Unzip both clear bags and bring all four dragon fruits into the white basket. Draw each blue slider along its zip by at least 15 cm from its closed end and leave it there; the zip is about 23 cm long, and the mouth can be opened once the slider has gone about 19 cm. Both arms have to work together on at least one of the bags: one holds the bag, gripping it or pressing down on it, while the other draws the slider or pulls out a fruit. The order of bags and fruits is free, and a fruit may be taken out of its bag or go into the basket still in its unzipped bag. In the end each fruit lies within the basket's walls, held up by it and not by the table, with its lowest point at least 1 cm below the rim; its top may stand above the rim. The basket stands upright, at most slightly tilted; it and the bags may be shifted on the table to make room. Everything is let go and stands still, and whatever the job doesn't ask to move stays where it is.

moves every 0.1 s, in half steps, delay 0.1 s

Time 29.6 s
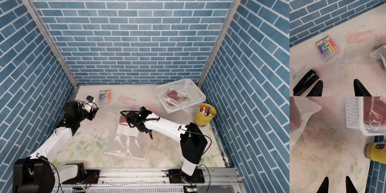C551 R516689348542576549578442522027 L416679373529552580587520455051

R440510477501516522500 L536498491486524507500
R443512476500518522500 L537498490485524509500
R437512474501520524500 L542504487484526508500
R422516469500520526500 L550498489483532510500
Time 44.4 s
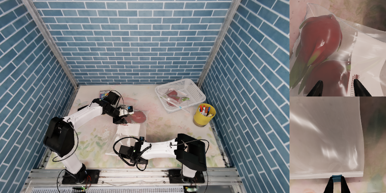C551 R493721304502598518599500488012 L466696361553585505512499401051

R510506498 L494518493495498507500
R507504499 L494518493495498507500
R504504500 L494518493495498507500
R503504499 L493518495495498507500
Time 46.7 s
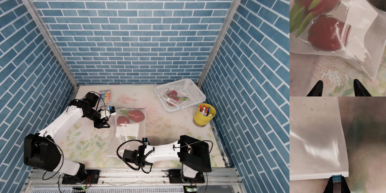C551 R501723305506596528600495496012 L439687349547588505531488406051

R494478565522460514490 L467446497532500466500
R485478557522468514490 L484442508534504471500
R480478559526466515490 L485444505534506471500
R479476565528464516490 L478450500532506470500
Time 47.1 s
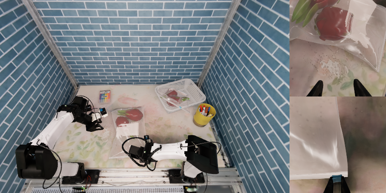C551 R505723310502595530599495509012 L429686345552585511537489408051

R485476572527460518490 L461452490532502470500
R477476564525470517490 L478448501532506475500
R475476563526468515490 L480448500534508475500
R476476566528466516490 L475452498534508475500
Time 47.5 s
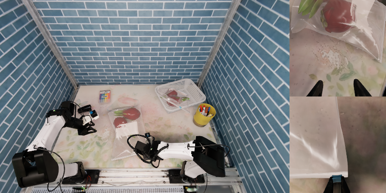C551 R508723315496594534597496522012 L419687340557581515542487410051

R482474573530460517490 L456456492534502475500
R478474562525468517490 L473454502535506480500
R470474566535472519490 L502454512535512484500
R464472574543474522490 L521456522533514488500
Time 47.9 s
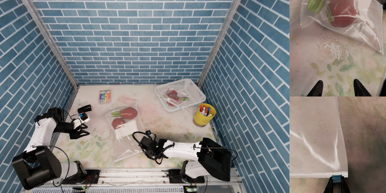C551 R511723321489592537594497535012 L410686336561577520546487412051

R459472581554480527490 L523458527533512490500
R455470587561488530490 L522460531530510491500
R451468590567494532490 L519460532530508491500
R451466590568498533490 L515462530527506492500
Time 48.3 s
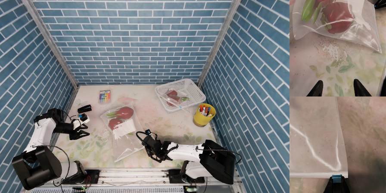C551 R508723328476581553590499543012 L411685336563575521543489410051

R451460590568500535490 L511466526524504495500
R452456588567502537490 L506472522517502496500
R500500500500500500490 L500500500500500500500
R500500500500500500490 L500500500500500500500
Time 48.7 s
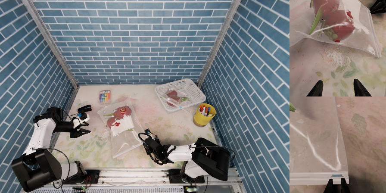C551 R504723336469567568590499543012 L412682339565571527541497409051

R517506475486500492490 L500504496
R518508477488500493490 L500504496
R513508484493498495490 L500504496
R506506492 L500506496
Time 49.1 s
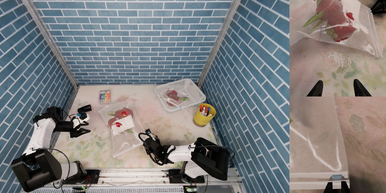C551 R505723334471570565591499542012 L412682339565571527541497409051

R505506493 L500506496
R505506493 L500506496
R506506492 L500506496
R505506493 L500504496
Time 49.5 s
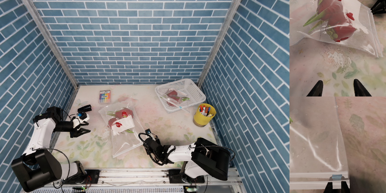C551 R505723334471570565591499542012 L412682339565571527541497409051

R505506493487498490490 L500504496
R505506493474498485490 L500504496
R505506493465496481490 L500504496
R503506493461494479490 L500504496
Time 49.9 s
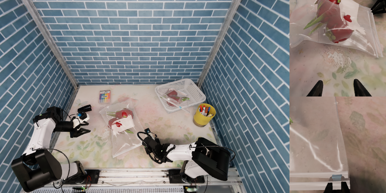C551 R505723333475577558591499541012 L412682339565571527541497409051

R502506490460494481490 L500504496
R502504490461494479490 L500506496
R506504492475494483490 L499504497
R509506493486492487490
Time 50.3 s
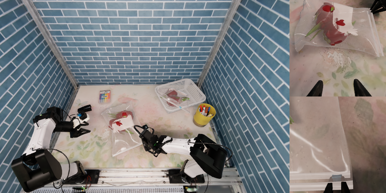C551 R504723332481589542591501541012 L412682338565572526541496409051

R511506494495492491490
R510506496497492492490
R510506496498492490490
R510506496498492490490
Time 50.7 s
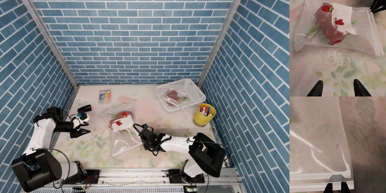C551 R505723332481589541591501541012 L412682338565572526541496409051

R510506496498492490490
R509506495499492493490
R509506495499494493490
R508506497499496493490
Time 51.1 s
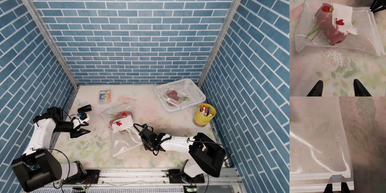C551 R505723332481590540591500542012 L412682338565572526541496409051

R508506497498498495490
R508506497
R506506496
R506506496
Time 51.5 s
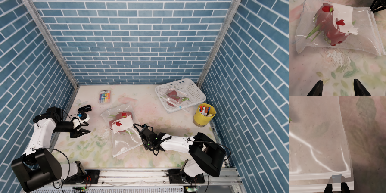C551 R505723332481590540590500543012 L412682338565572526541496409051

R506504496
R506504496
R506504496
R505504498
R505504498
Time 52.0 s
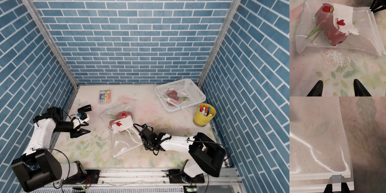C551 R505723332482590539590499543012 L412682338565572526541496409051

R505504498
R505504498
R505504498
R505504498499500497522
R503504497499500497522
R501502498500502500518
R500500500500500500500
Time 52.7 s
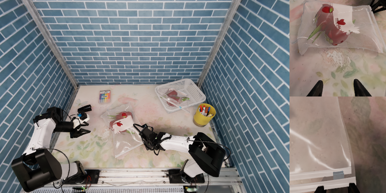C551 R508723333486591540589494544032 L412682338565572526541496409051

hold
hold
hold
hold
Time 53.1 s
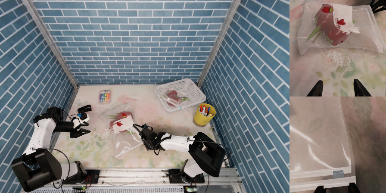C551 R508723333487591539588493546033 L412682338565572526541496409051

R496494500500504504532
R496486500500504504532
R488480497498504510518
R476476494496502514500
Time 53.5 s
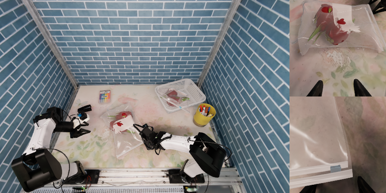C551 R511722333492591540588487545064 L412682338565572526541496409051

R475476498497502516500
R472476504501504518500
R468476508505504519500
R467476512507506520500
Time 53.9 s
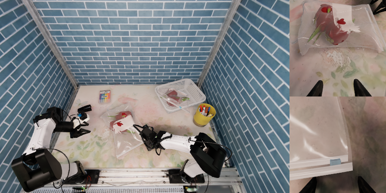C551 R512722331494593536587487547064 L412682338565572526541496409051

R464476513509506521500
R463476515508506523500
R463476515508506523500
R463476515508506523500
R463476515508506523500
R464476518509506521500
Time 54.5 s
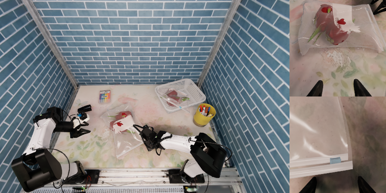C551 R513722330494593536587487547064 L412682338565572526541496409051

R464476518510506522500
R464476519510506522500
R465476522511504520500
R468478525512504518500
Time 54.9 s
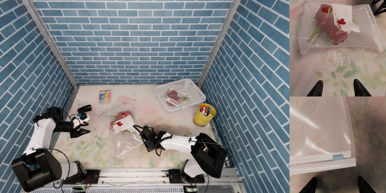C551 R512723329493594533588490547064 L412682338565572526541496409051

R471476527513504516500
R473478528513504514500
R477480523512502512500
R483486519510502508500
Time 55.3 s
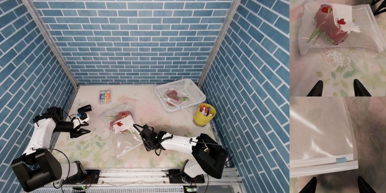C551 R509721330488593536589494545064 L412682338565572526541496409051

R492490514507500503500
R496494509
R500496506
R500496504
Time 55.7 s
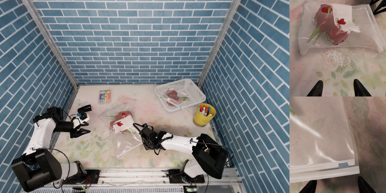C551 R508720332486591538589494545064 L412682338565572526541496409051

hold
hold
hold
hold
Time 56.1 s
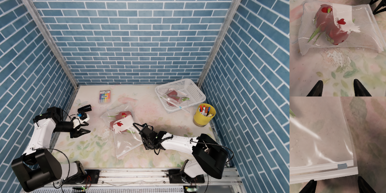C551 R508720332487591539589494545064 L412682338565572526541496409050

hold
hold
R503502497
R497502501510496508470
R494504504523492518470
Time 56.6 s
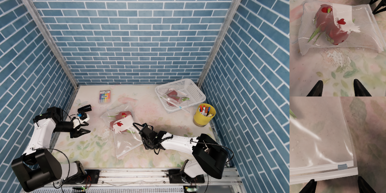C551 R508719333486591540589494545051 L412682338565572526541496409051

R489506506534490527483
R485504511540488530500
R466496525544488534500
R452488536548488535500
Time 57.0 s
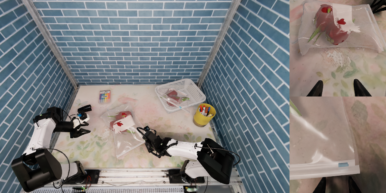C551 R508722332474582552587497549035 L412682338565572526541496409051

R433482546548486535500
R423480550548486535500
R428458541541484532500
R444434529535484530500
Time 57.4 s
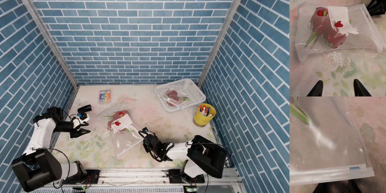C551 R499723338460566564584498555035 L412682338565572526541496409050

R468404515527484524500
R484392502519484517500
R489380500514486513500
R491384501508488506500
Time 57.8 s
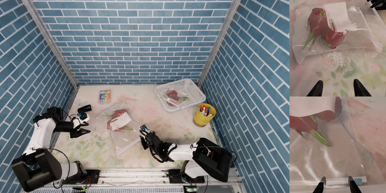C551 R494705340448550569580500560035 L412682338565572526541496409050

R492392508502490501500
R495398513500492496500
R487400525500494496500
R479402535502494496500
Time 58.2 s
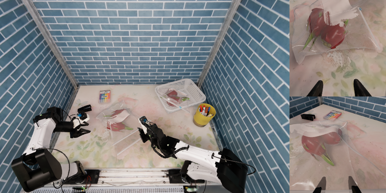C551 R491682344445543571579501561035 L412682338565572526541496409050

R471410548503494499500
R462416560503494499500
R450430572503494499500
R442434582502494501500
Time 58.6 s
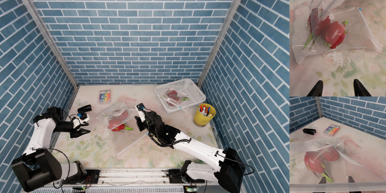C551 R486663355445539574580500560035 L412682338565572526541496409050

R444450581502492501500
R449464574502492501500
R452474567502492501500
R463486545501492503500
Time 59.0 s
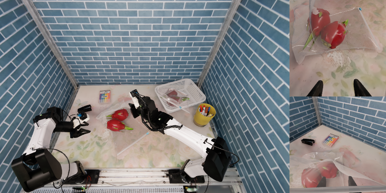C551 R478654368444537574580499560035 L412682338565572526541496409050

R459492550499494502500
R458496558499494502500
R448492576
R460502559
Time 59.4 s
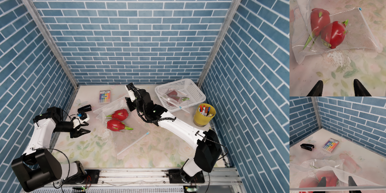C551 R472651377444536574580500561035 L412682338565572526541496409050

R461510557498494499500
R457514560498494499500
R448514576
R462522560
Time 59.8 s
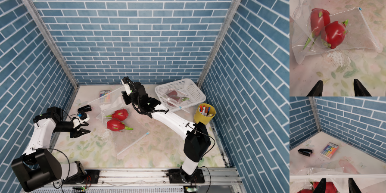C551 R466650387443535575580499561035 L412682338565572526541496409050

R463534558496494498500
R461536562496494498500
R450532577
R462536560
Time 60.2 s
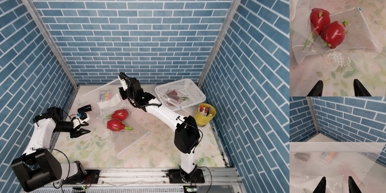C551 R460652396443535574579500561035 L412682338565572526541496409050

R485552509493490495504
R505560463489486489500
R513562438488482488500
R513534445492484492500
